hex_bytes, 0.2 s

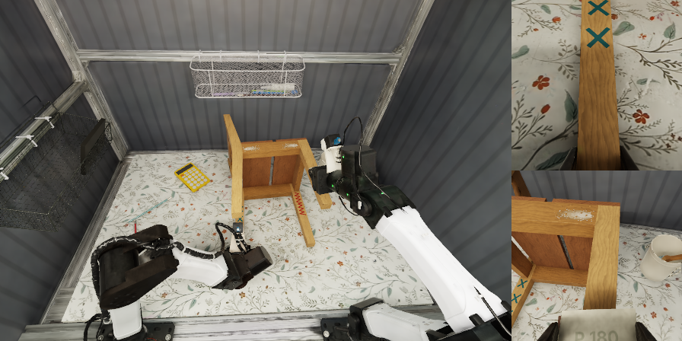R 196 507 478, -21 51 83, 97 0 24, 54. L -43 784 373, -3 64 77, 100 0 4, 28. Camera 805, 1 73 68, 100 -2 0

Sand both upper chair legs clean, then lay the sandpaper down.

7FC800803800800800772800800800800800800CC6
